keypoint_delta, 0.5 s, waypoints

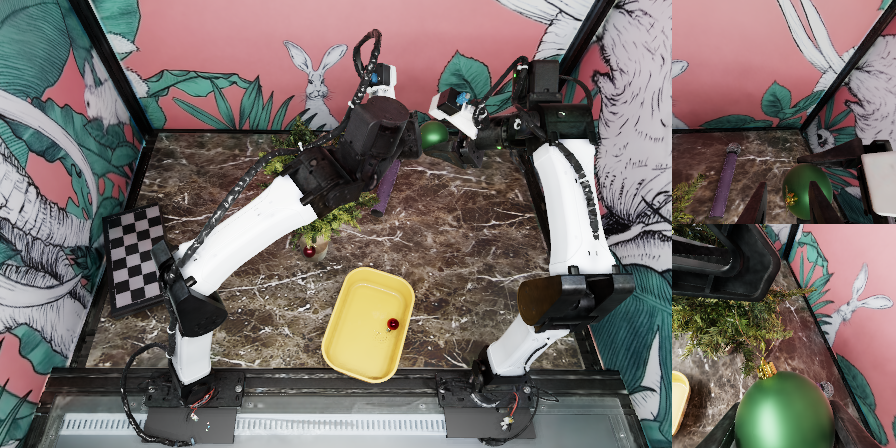R 194 553 541, -74 54 41, 29 -30 91, 57. L 127 489 524, 46 24 86, 85 -40 -34, 29. Camera 924, 2 85 53, 100 -2 0

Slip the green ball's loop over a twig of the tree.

R500500500502498505498502494 L501500502496502502504499499
